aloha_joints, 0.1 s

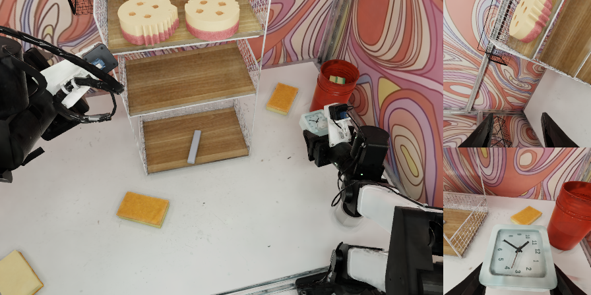R joints -20 65 16 30 -23 -9, 333 -353 148, 95 8 -31, 9 -100 2, 61. L joints -46 70 98 -50 -34 50, 292 142 464, 93 -16 -33, -36 -41 -84, 53. Camera -123 -9 789, 58 -12 -81, -22 -98 -1
[-0.802, 1.230, 1.715, -0.873, -0.597, 0.875, 0.56, -0.341, 1.141, 0.280, 0.525, -0.408, -0.160, 0.64]

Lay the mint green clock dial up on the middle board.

[-0.780, 1.198, 1.695, -0.906, -0.542, 0.838, 0.56, -0.193, 0.997, 0.285, 0.374, -0.252, -0.099, 0.22]
